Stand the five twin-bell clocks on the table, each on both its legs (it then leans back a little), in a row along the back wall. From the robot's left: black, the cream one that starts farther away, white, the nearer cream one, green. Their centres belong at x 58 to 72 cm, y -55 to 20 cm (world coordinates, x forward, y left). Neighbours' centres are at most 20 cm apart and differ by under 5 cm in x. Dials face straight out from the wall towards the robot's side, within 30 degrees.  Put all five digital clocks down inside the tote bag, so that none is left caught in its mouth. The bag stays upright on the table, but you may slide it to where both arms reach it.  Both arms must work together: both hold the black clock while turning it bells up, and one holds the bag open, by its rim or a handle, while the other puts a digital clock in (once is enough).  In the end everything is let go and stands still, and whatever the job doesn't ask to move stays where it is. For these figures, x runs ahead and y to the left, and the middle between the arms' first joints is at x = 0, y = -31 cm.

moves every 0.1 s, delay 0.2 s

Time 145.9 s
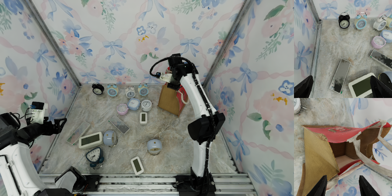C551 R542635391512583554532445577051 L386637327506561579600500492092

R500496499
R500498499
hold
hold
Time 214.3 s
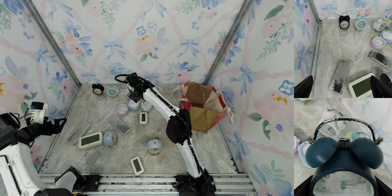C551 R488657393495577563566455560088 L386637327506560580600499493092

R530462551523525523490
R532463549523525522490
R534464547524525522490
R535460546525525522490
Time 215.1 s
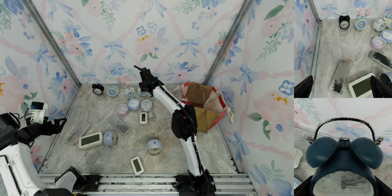C551 R506655413504562578595473516088 L386637327506560580600499493092

R524487531521515515490
R519493527520513513490
R517496524520512512490
R519500524521512512490
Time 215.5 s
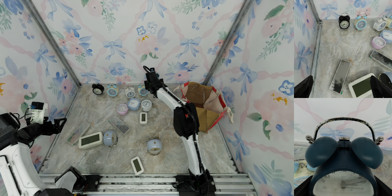C551 R515661420510556582599484499088 L386637327506560580600499493092

R516492522519510510490
R519494521519510509490
R520494520519510509490
R521499518520511510490
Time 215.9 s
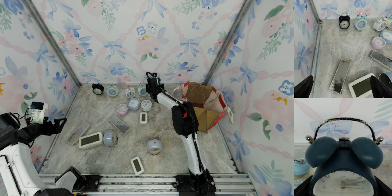C551 R518673422511554584599490493088 L386637327506560580600499493092

R520506517517510508490
R518508515515509506490
R515501514514508505490
R512493514513507504490
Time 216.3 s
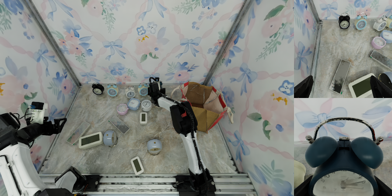C551 R522684422514551585599494488088 L386637327506560580600499493092

R510487515512506504490
R510483515512506503490
R510486513510506502490
R510486512510505502490
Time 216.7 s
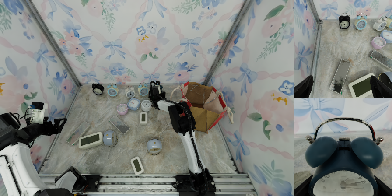C551 R523692422515551584599495486088 L386637327506560580600499493092

R510490511508505501490
R510493510507505501490
R511496509506505500490
R511498509505505500490
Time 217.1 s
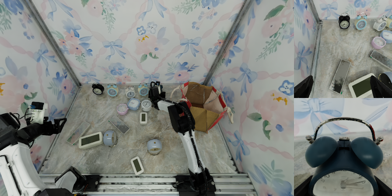C551 R523692423515550586599497485088 L386637327506560580600499493092

R511498508505504500490
R511500507504504500490
R511502507503504499490
R511502506503504499490
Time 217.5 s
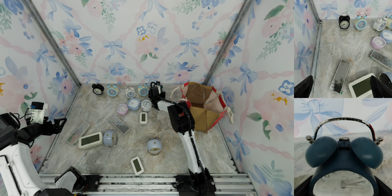C551 R523692423515549586599498484088 L386637327506560580600499493092

R511502506503504499490
R511502506503504499490
R511502506502504499490
R511502505502504499490
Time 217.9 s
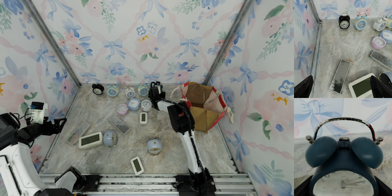C551 R523692423515548587599498484088 L386637327506560580600499493092

R511502505502504499490
R511502504502504499490
R509502503501503498490
R507502501
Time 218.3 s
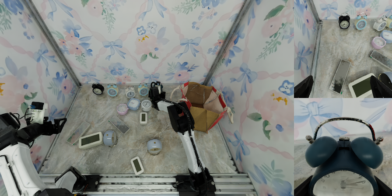C551 R523692424515547587599499483088 L386637327506560580600499493092

R505502500
R504502500
R504502500
R503502500
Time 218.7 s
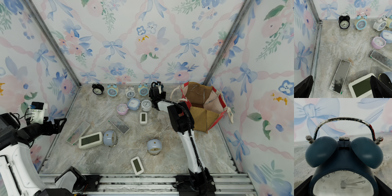C551 R524692425517545588598499482088 L386637327506560580600499493092

R503502500
R502502499
R501502499
R500502499
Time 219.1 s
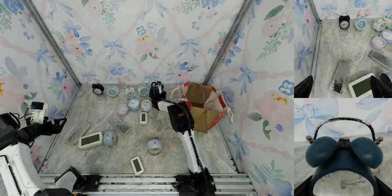C551 R525692425518545587598498481088 L386637327506560580600499493092

R500502499
R500502499
R500502499
R500502499
R500502499
R500502499
R500502499
R500502499
R500501499500500500514
R500500499500500500505
hold
R498494502503500502500
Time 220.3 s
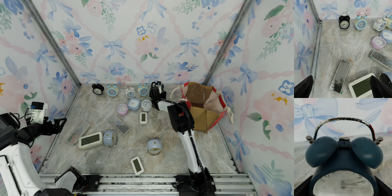C551 R526693425519546587598497481089 L386637327506560580600499493092

R495481505506500504500
R493472506508499505500
R493463507510499505500
R493453508512499506500
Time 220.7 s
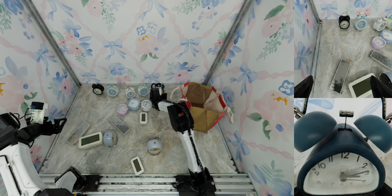C551 R527697423520550584598493481091 L386637327506560580600499493092

R493440508514499507500
R493426509516499507500
R492427509516499507500
R492430510516499507500
R492422509517500508500
R493414508518500509500
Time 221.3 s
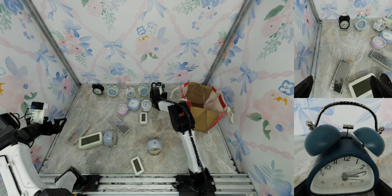C551 R527693424520548585598494481091 L386637327506560580600499493092

R493418508518499508500
R493425507517499508500
R494421504517499508500
R495415501518499508500
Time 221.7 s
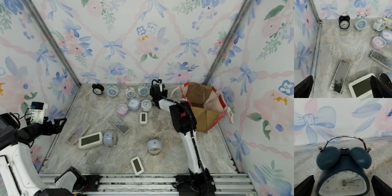C551 R527685424519545587598497480091 L386637327506560580600499493092

R495420501517499508500
R494427502516499508500
R493428495515498507500
R492428486513498507500
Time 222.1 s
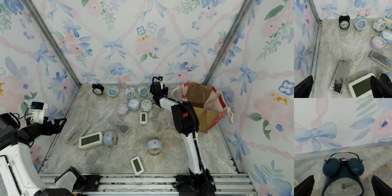C551 R527676424518541589598499480091 L386637327506560580600499493092

R480430479509494505480
R480432485510494506480
R469440483507491505488
R457457482503488503500
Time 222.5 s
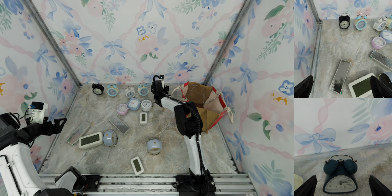C551 R527669421518540590598499481078 L386637327506560580600499493092

R449470481498485502500
R445473482497484502500
R445469483497483502500
R446466484498483503500
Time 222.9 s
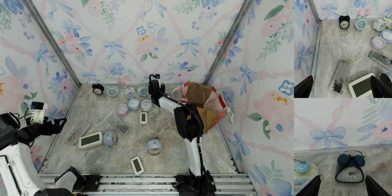C551 R518668416512546588599496489072 L386637327506560580600499493092

R447468484498484503500
R448473480497484502500
R447475478496483502500
R448480477495484502500
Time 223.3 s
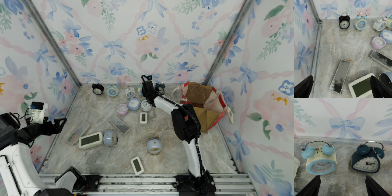C551 R506669410502555584600492503072 L386637327506560580600499493092

R449482475494484502500
R450485473493484502500
R451491472492484501500
R453496469492484500500
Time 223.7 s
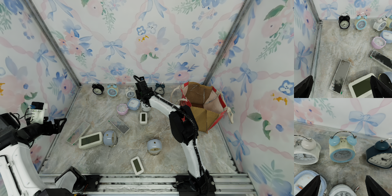C551 R493668403493563577598490518072 L386637327506560580600499493092

R454497466491484500500
R455496465491484501500
R456494464491484501500
R457493463491485501500
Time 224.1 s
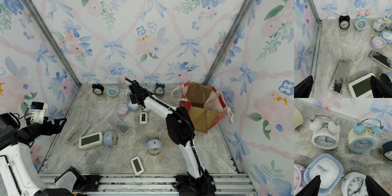C551 R483672393487573567594487532072 L386637327506560580600499493092

R459494462491485501500
R461495460491485501500
R463496457490485501500
R464496456490485501500
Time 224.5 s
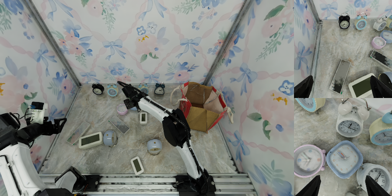C551 R474674383482581556588488546072 L386637327506560580600499493092

R471492469494489503500
R472492468494489503500
R473493465493489502500
R470494459491487501500
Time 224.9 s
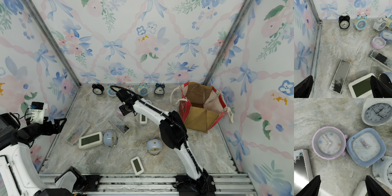C551 R467678371481588544581489557072 L386637327506560580600499493092

R472492467493489503500
R473495465493489503500
R477497464492490502500
R477498464493490502500
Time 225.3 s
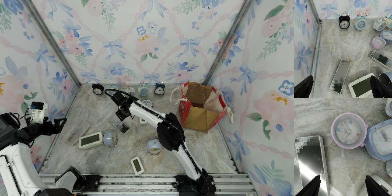C551 R463680361481592534575491566072 L386637327506560580600499493092

R478496469494491503500
R479498475495493504500
R482499481496494505500
R483501484497495505500
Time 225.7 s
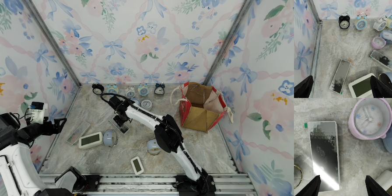C551 R460683352483595526569493572072 L386637327506560580600499493092

R484501485498496505500
R484501485498496505500
R483499487499496505500
R482497491500497507500
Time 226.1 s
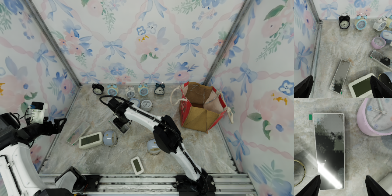C551 R460686349484596522567494574072 L386637327506560580600499493092

R483499494500497507500
R483501495500498507500
R482498496501498507500
R482496496501498507500
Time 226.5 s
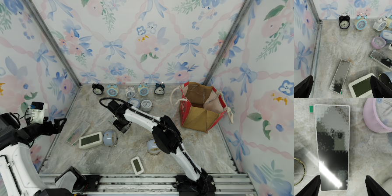C551 R460688347485597520566495575072 L386637327506560580600499493092

R483494496501498507500
R484493496501498507500
R484492495501498507500
R484491495501498507500
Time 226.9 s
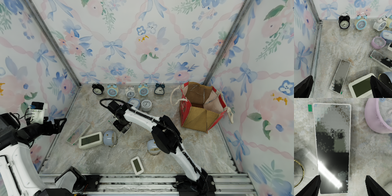C551 R460690347485597520566495575072 L386637327506560580600499493092

R485490496501498507500
R489490498501499505500
R494491500500500504500
R498491501
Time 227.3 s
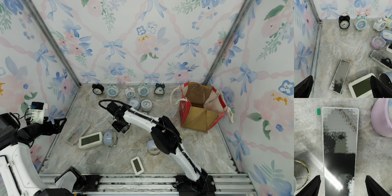C551 R457690346481596520565497576072 L386637327506560580600499493092

R499492502
R500492502
R500492502
R500492503
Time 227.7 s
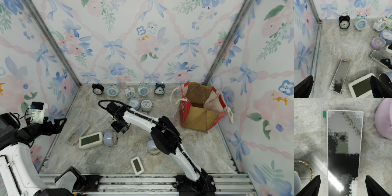C551 R456690345479596519564499577072 L386637327506560580600499493092

R500493502
R500493502
R500493502
R500494502
R500496501
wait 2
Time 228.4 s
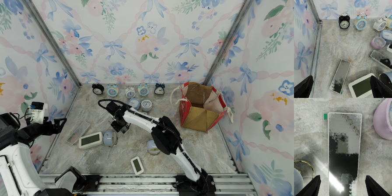C551 R455688345478596520564499576072 L386637327506560580600499493092

hold
hold
R500499500500501499510
R499498501500502499510
R499504502500502499506
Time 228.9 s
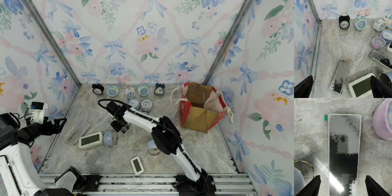C551 R455688345478595520565499576073 L386637327506560580600499493092

R500514502
R503524500499502498500
R503528499499501497500
R503531499499501497500
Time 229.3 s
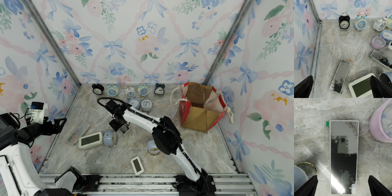C551 R454685346476595521566500575081 L386637327506560580600499493092

R502528500
R502528501
R503526500
R503528499499500497500
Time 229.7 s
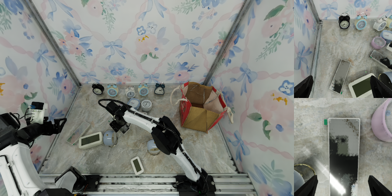C551 R454688346476595521566500575081 L386637327506560580600499493092

R504529499499500497500
R504529499499500496500
R504527499498500496500
R503524500499500497500
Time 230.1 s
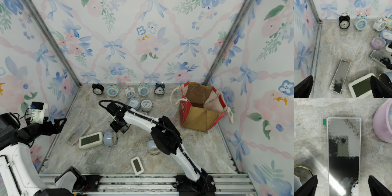C551 R454690346476595522566500575081 L386637327506560580600499493092

R503524499499500496500
R503524499499500496500
R505524498498500496500
R505524499498500496500
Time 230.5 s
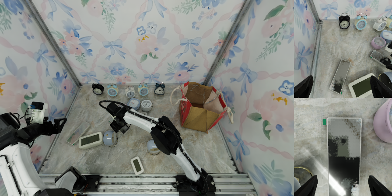C551 R454690347475594522566500575081 L386637327506560580600499493092

R505524498498500496500
R504521498498500496500
R503515498499500497500
R502506500
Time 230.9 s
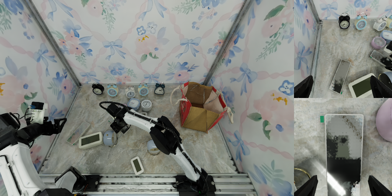C551 R454694346477595521566500575081 L386637327506560580600499493092

hold
R499497501
R499497501
R500497500
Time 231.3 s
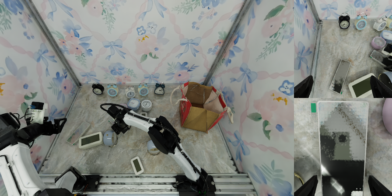C551 R455697346479596520566499575081 L386637327506560580600499493092

R499497500
R499497500
R500497500
R500497500
R500497500
R500497500
R499497500
R500498500
R500497500
R500498500
R500498500
R500498500500500500460
R500498500500500500460
R500498500500500500472
R500498500500500500479
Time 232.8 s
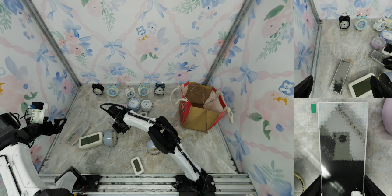C551 R455697346479596521566499575060 L386637327506560580600499493092

R500498500500500500479
R500498500500500500479
R500494500
R500489500
R500477500 L503499505500502500485
R499466501 L505498511500504500485
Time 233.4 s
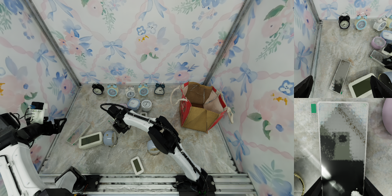C551 R455697346479596520566499575057 L386637327506560580600499493092

R498455504 L511495524501508501491
R500449505501501502490 L515492535502511501500
R503457503 L511489533503509502500
R510462505500502501490 L511488533504508503500
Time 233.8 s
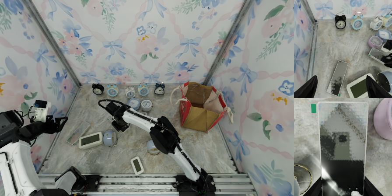C551 R455689346479596520566499575057 L389637331513561578599498486077

R516465508500503500490 L514488534505508503500
R519460513501505502490 L520488539505510503500
R513464513502504503490 L512490530504506502500
R516464515503504504490 L512490529504505502500
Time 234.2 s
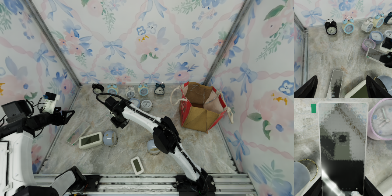C551 R456680348480596520568499574057 L396636341523560577596499473077

R518463517503505504490 L517489529505505502500
R523459521504506504490 L525489535505508502500
R517463518504505505490 L518491528504506501500
R520461518504505505490 L517491527504505501500
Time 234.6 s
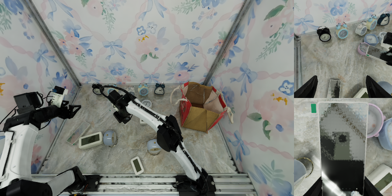C551 R462672353480595522571499570057 L403634349530558576593500463077

R522460516504505505490 L521491527505505501500
R525457519505506505490 L530491530505508501500
R519463513505505505490 L521492525504505501500
R521462514505505505490 L521492524504504501500
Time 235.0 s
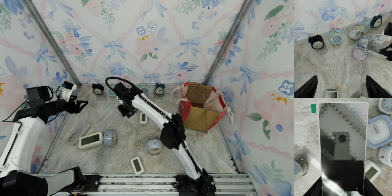C551 R468665359479594526576499565057 L411634356537557573589500455077

R524462513505505505490 L525492524505504500500
R528460516505506505490 L534492526505507500500
R522465512505505504490 L524493522505505500500
R524464513505505505490 L524493521505504500500
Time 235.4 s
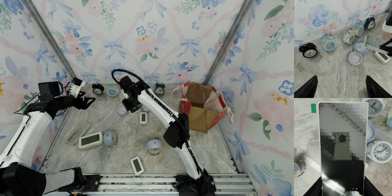C551 R476657364479593529580499560057 L420633362544555571585500447077

R526464512505505505490 L528493521505504500500
R531462513506506505490 L538492523505506499500
R523466510506505504490 L528493519504504499500
R525466511506505505490 L526494518504504499500
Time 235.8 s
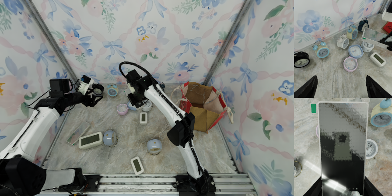C551 R484650368479592533584500554057 L430633366550554568580501441077

R527467512506506505490 L529494517505504499500
R533467514506507504490 L539494518505506499500
R525471510506505504490 L531495515505504499500
R528469510507505505490 L530494514504504499500
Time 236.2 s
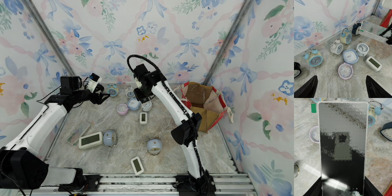C551 R493643372480591537588500548057 L441633370555552565576501435077

R530469508507506504490 L532494514505504499500
R534469510507507504490 L541494514505505498500
R524475510507505504490 L532496511504504498500
R527477509506505503490 L530496510504503498500
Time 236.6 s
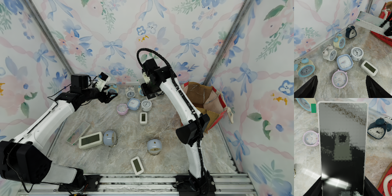C551 R504636376481589542591500541057 L452633372561550561570501429077

R529475508507505503490 L532495510504503498500
R535472508507507504490 L541494510505505498500
R527476506507505503490 L534495508504504498500
R529476505507506503490 L533496507504503498500
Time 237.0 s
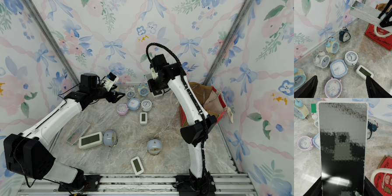C551 R513631378483587547594500533057 L463634372566549557566501424077

R529477504507506503490 L533496506504503497500
R534474505508507503490 L541496505504505497500
R526477506507505503490 L534496505504504497500
R528475505508505503490 L533497504504503497500
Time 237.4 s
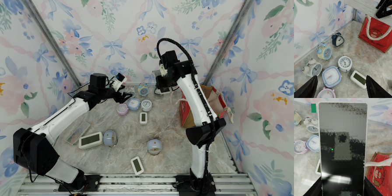C551 R524626379486585551597500526057 L474634372570547553560501420077

R529475503508505503490 L535497503504503497500
R535471501509507503490 L543497500504504497500
R526474500508505502490 L534497502503503497500
R527479500507506502490 L533497500503503497500
